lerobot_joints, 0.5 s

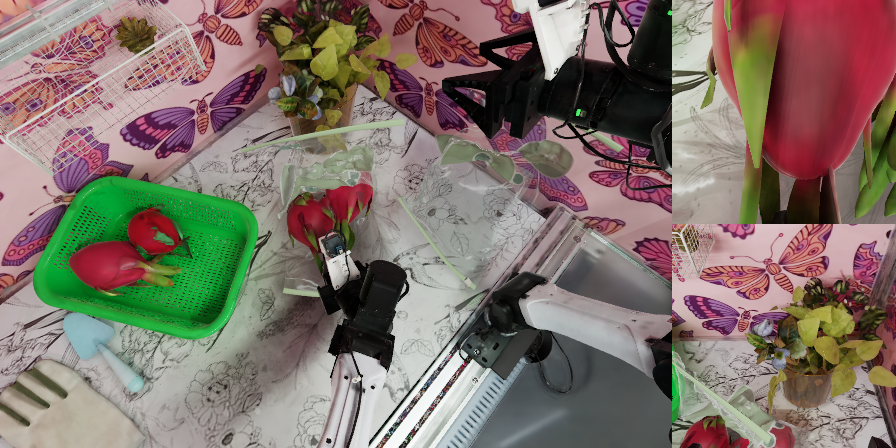R joints -15 58 91 -55 -14 -6, 272 -333 443, 93 1 -36, 1 -100 0, 70. L joints -66 125 79 1 -37 -29, 311 -140 62, 79 -27 -55, -34 -94 -3, 15. Camera 163 7 749, 27 -29 -92, -73 -69 1
{"right_j1.pos": -14.6, "right_j2.pos": 58.0, "right_j3.pos": 91.2, "right_j4.pos": -55.3, "right_j5.pos": -14.1, "right_j6.pos": -5.8, "right_grip.pos": 78, "left_j1.pos": -66.3, "left_j2.pos": 124.6, "left_j3.pos": 79.3, "left_j4.pos": 0.9, "left_j5.pos": -37.1, "left_j6.pos": -28.9, "left_grip.pos": 16}

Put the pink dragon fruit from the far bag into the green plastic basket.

{"right_j1.pos": -14.6, "right_j2.pos": 58.0, "right_j3.pos": 91.2, "right_j4.pos": -55.3, "right_j5.pos": -14.1, "right_j6.pos": -5.8, "right_grip.pos": 77, "left_j1.pos": -65.8, "left_j2.pos": 104.6, "left_j3.pos": 71.3, "left_j4.pos": -11.5, "left_j5.pos": -34.8, "left_j6.pos": -27.4, "left_grip.pos": 0}
